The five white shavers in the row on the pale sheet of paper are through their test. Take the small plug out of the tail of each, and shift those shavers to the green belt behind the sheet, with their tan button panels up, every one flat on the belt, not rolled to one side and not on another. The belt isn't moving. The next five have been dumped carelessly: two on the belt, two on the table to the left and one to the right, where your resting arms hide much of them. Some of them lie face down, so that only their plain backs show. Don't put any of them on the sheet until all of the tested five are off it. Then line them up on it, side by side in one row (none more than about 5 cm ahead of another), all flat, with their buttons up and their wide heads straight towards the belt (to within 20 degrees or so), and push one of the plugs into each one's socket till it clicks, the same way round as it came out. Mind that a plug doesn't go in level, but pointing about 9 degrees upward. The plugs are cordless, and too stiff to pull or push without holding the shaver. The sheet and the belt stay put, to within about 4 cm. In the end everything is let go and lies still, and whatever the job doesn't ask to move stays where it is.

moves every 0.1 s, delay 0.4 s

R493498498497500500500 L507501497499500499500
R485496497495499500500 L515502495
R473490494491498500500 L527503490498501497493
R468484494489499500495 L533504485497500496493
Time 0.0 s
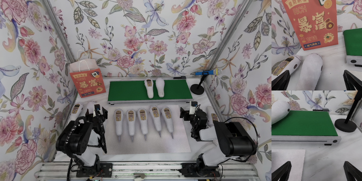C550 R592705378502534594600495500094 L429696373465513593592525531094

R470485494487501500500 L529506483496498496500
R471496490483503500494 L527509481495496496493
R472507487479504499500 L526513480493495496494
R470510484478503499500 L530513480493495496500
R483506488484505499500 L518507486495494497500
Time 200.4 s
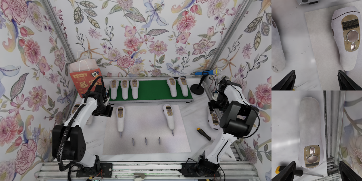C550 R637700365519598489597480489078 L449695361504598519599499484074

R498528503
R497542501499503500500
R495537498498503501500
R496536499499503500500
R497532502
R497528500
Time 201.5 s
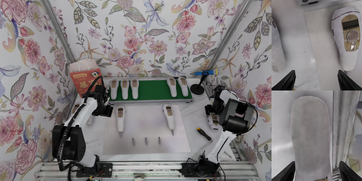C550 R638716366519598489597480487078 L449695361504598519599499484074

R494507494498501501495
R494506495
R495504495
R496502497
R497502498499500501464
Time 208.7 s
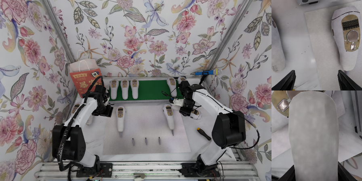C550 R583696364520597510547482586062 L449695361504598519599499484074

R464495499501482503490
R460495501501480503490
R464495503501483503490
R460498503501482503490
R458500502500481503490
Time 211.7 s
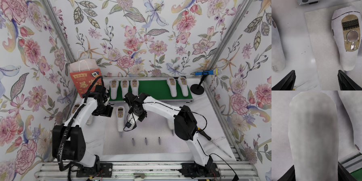C550 R501708362493598518417484553062 L449695361504598519599499484074

R486509499499486504490
R489511497498489503490
R490511497498492503490
R491511497498493503490
R493512496498494503490
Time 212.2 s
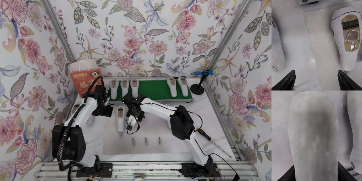C550 R497713363490598516407484534062 L449695361504598519599499484074

R494511495498495502490
R496512495498496502490
R495510496498497502490
R495509495498497502490
R496507496497498502490
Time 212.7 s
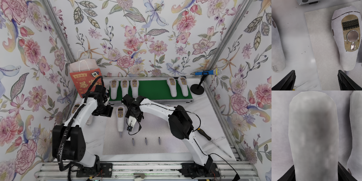C550 R496715363487598516405483527062 L449695361504598519599499484074

R496506495497498502490
R497506495497498501490
R497506495497498501490
R497506495497498501490
R497505496498498501490
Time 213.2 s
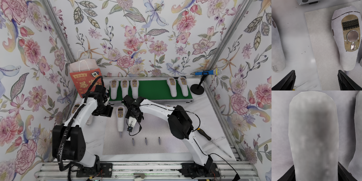C550 R495717363487598516405483526062 L449695361504598519599499484074

R498503497
R499503498
R500502498
R500502498
R501502499
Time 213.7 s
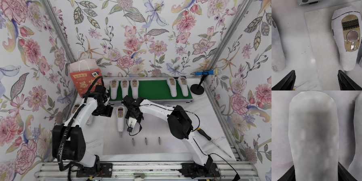C550 R495718363485598514405482525062 L449695361504598519599499484074

R501502499
R501502499
R501502499
R501502499
R501502499
R501502499
R501502499
R501502499
R501502499
R501501499500500500516
R501501499500500500516
R501500499500500500514
R501496502
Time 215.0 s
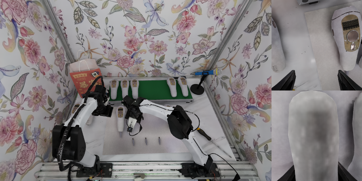C550 R494718362485598514405482524062 L449695361504598519599499484074

R503483502
R505470502
R507458499499504502500
R507447497500507504500
R509444493500513509500
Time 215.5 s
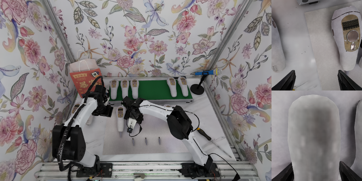C550 R494719362485598514404482524076 L449695361504598519599499484074

R511440490501519513500
R514447487501523516500
R514459486500525518500
R510470488500526519500
R506476489500526520500
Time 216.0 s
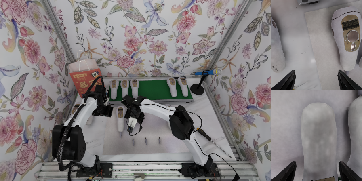C550 R497712360486598513406483529076 L449695361504598519599499484074

R499476492502527521500
R494475492502527522500
R490474493503527523494
R491475495503527522494
R492476497503528522494
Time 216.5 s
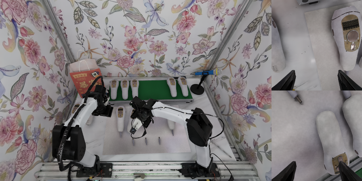C550 R506705351479596517420473553076 L449695361504598519599499484074

R492476498503528522500
R491476498504529522495
R490475499504529523500
R490475500504529523495
R490476501503529523500
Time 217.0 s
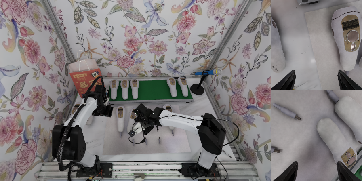C550 R507706343470592524443462573069 L449695361504598519599499484074

R490476502503529523495
R489476501503529524500
R488476501504530524495
R487476502504530524500
R485477503504530525495
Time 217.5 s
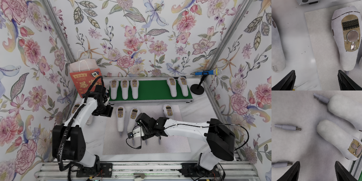C550 R507707337465587534472455585062 L449695361504598519599499484074

R486477503503530525500
R486478503503531525495
R486479503503531525500
R486483503503531525495 L507501501
R488488503502531524500 L513501501499501500500
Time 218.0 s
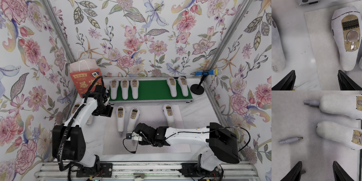C550 R505708331465581546504452588055 L449695361504598519599499484074

R490491503502530522495 L527503502498501500500
R491491504502529521500 L537504503497501500500
R491488506502524519500 L534504503497500501500
R489486506502523519500 L534504502497499501500
R488483506503522519500 L534504501496498501500
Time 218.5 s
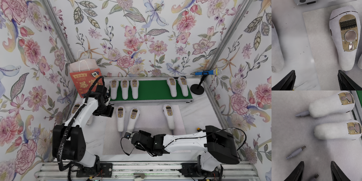C550 R501708327466574558538454580047 L451695361504598519598499482074

R486483504503521519500 L536504501496498502500
R487484503502522518500 L539505501496498502500
R489486503502522518500 L539506500495498502500
R490487503502522517500 L537506500495498502500
R492488503503521516500 L534505500495498502500
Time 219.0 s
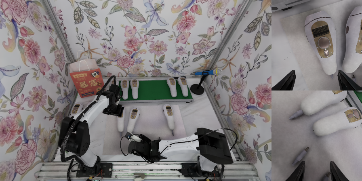C550 R500711325472570566560460569045 L467696362505599516597499477074

R492487504503520515500 L528505498496498502500
R492486505503519514500 L522504498496498503500
R493486505503517513500 L517504497496498503500
R494486506503514511500 L511503498497498503500
R495487506503514511500 L508504497497498503500
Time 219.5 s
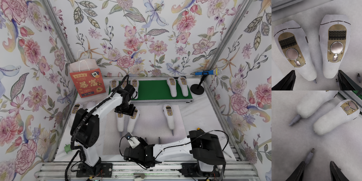C550 R498712322477567571577468555045 L485698364505599512596498474074

R495487506503515512500 L506503496497498503500
R494487505503515512500 L506503497497498502500
R494487505503515512500 L506503497497499502500
R495487506504512510500 L503503497497499502500
R495488506504516512500 L501503497498499502500
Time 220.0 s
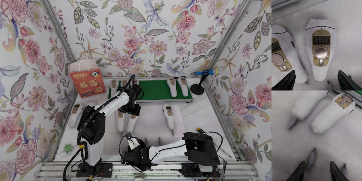C550 R497713321482565573586475544045 L492699364505599510596498474074

R495489506503520514500 L499503496498499502500
R494489506503525516500 L498503496498499502500
R497489506503527517500 L498503496498499502500
R501489507504521513500 L498503496498499502500
R504488508504514509500 L498503496498499502500
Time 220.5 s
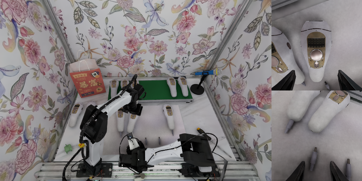C550 R496714321487564575593482532045 L495699364504599509596498474074

R504487508505508505500 L498502497
R500486508505506504500 L498501499
R499486508505504504500
R498486508505504503500
R497488507504503503500
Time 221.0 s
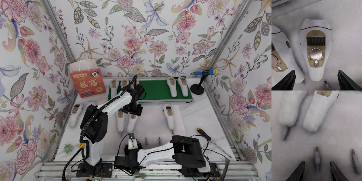C550 R494715320495564576599494511045 L495700363503600508597499474074

R497490504503502502500
R499495502
R501499501
hold
hold
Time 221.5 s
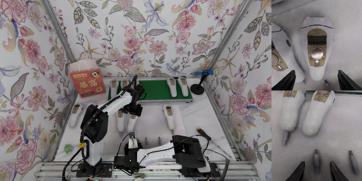C550 R494712321496562579600497507045 L494700363502600507597500475074

hold
L501512500
L501523500
L501534500
L500538500
L501534502
L503527503
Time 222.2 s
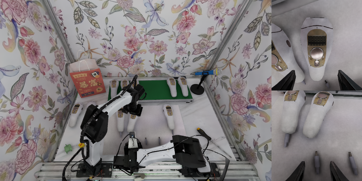C550 R494711322497560580600497507045 L494701363503600507597499475074

L503521503
L502518503
L501517501
L500516500
L500516499
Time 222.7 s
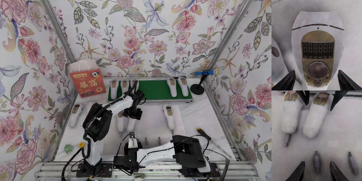C550 R494711322497560580600497507045 L494712363501600506597500475074

L500512499
L500509499
L499506498
L499506498
L498506497
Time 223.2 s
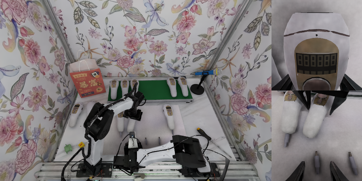C550 R494711322497560580600497507045 L495716364502600507597500475074

L498506497500500500494
L498505497499500500494
L499502499
hold
hold
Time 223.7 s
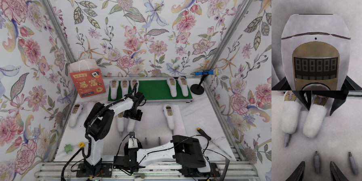C550 R494711322497560580600497507045 L495717364503600507597499475073

hold
L501499500500500500465
L501499499500500500465
L501499500500500500471
L500499500500500500471
L500499500500500500471
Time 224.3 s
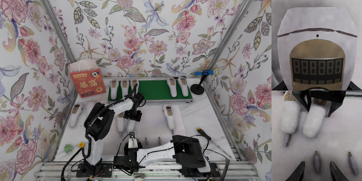C550 R494711322497560580600497507045 L494718363502600507597500475067

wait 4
L500499500500497500490
L499498500500494500490
L498498500500490500490
L498498500500487500490
L497498500500486500490
L497499500500485501490
L496499500500485501490
L496498500500484501490
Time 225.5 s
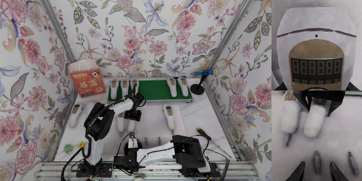C550 R494712322497561580600497507045 L494718363502600507598499480064

L495498500500485501490
L496498500500486502490
L496498500500490502490
L497498500500494502490
L497498501501497501490
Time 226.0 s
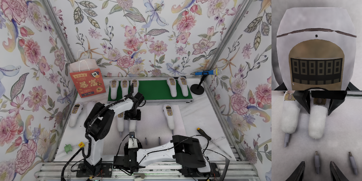C550 R494712322497561580600497507045 L494718363502600507600498496064

L497498501
L497498501
L498498501
L498498500
L498498501
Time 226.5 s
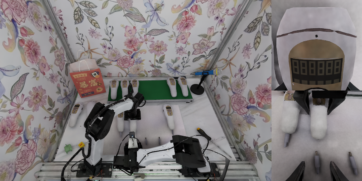C550 R494712322497561580600497507045 L494718363501600507600499505064

L498499501
hold
R500504501500497500500
R500508502500495500500
R501512503500494500500
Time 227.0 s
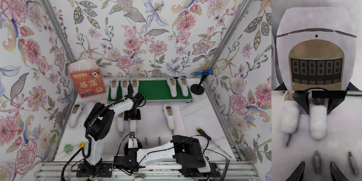C550 R494712322497561579600497507045 L493718363500600507600499506064

R503513503500494500500
R500509502500494501500
R499504501500495502500
R498503500500496503500
R499503500500497503500
R501502499
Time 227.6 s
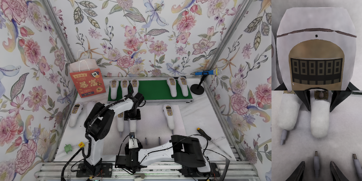C550 R494716323494561579599495512045 L493718363500600507600499506064

R502502499
R502502499
R503501500
R504501500
R505502499
